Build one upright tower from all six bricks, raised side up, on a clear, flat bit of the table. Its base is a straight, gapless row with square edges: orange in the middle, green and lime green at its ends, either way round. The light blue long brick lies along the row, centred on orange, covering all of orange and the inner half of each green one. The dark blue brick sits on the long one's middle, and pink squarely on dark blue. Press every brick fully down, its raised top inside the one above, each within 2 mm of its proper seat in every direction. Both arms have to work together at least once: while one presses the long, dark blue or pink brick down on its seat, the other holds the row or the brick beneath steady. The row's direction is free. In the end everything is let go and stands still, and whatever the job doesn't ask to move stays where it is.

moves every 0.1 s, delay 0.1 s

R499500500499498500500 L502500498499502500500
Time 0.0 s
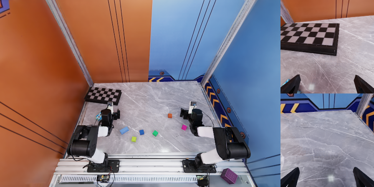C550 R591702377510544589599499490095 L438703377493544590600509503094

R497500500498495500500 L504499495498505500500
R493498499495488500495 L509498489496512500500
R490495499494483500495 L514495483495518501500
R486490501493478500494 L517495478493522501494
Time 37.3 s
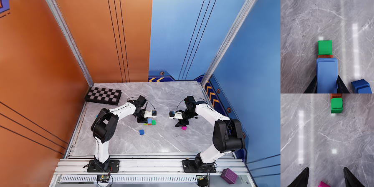C550 R560704348453588499501501600061 L509710355547588498499498400031

hold
R505500499500502500500 L501501499
R509499498500504501500 L503502498
R521497494500510502500 L506503497499500501490
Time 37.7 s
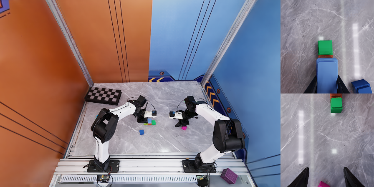C550 R562704348453588500503502600061 L509710355547588498498498400031

R528493491501514504500 L508505496498499501490
R534488489503518505500 L508504499
R535484489504519506500 L507504501500498501490
R535484489504519506500 L506502503
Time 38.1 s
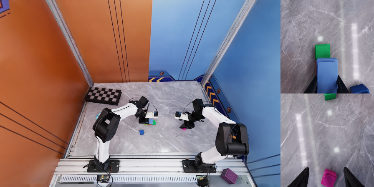C550 R574704345451587509522502598061 L512712354545589496499497400031

R534485487503519506500 L505501504502497500490
R531488486502517506500 L504501504
R529490486503516506500 L502501503
R515492490502509505500 L501501502
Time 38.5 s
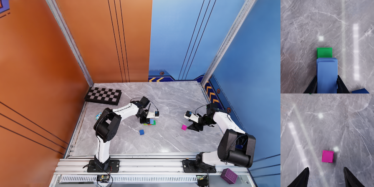C550 R586701343451585521542502591061 L513712354545589499500498400031

R504502493502505504500
R497510497502503503500
R496510499503502502500
R496509504504501501500
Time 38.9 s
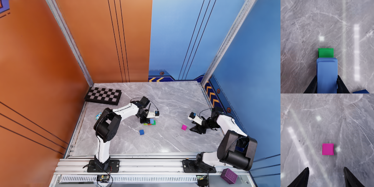C550 R589705340450583524549504587061 L514712355546589499501499400031

R496507508504501500500
R495508508503501501500 L499501499
R494508506 L499501499
R493508506 L499502498
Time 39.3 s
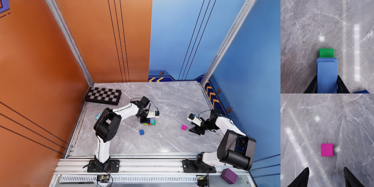C550 R589707341451583527551502586061 L514712355546589500501499400031

R493506505 L499501499
R493506505 L499501499
R493506504 L499501499
R493505504 L499501499
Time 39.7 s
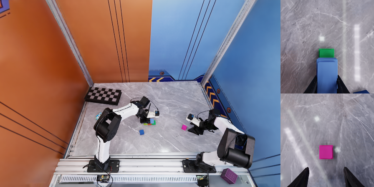C550 R588710342451583527551502586061 L514712355546589500501499400031

R494503503 L499501499
R495500503 L499501499
R495499502 L499501499
R495499501 L499501499
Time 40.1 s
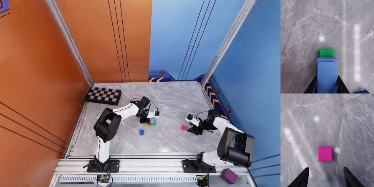C550 R588711342451583528551501586061 L514712355546589500501499400031

R495499500 L499501499
R496499500 L499501499
R497499500
hold
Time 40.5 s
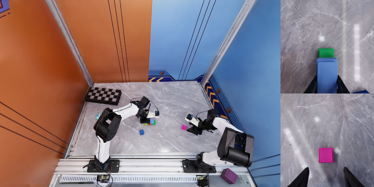C550 R587711343450582528551502586061 L514712355546589499501499400031

hold
hold
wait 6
R499503501 L499501499
R497506502 L499502499
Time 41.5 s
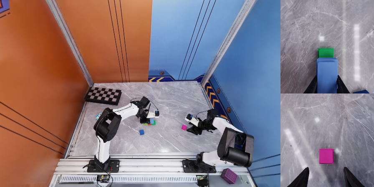C550 R586711343450582528551502586061 L514712355545589499501499400031

R493513504501501499500 L499504499499500501490
R492518506500502499500 L500504500
R494516506 L500503501
R498515509500503499500 L500504501499500501490
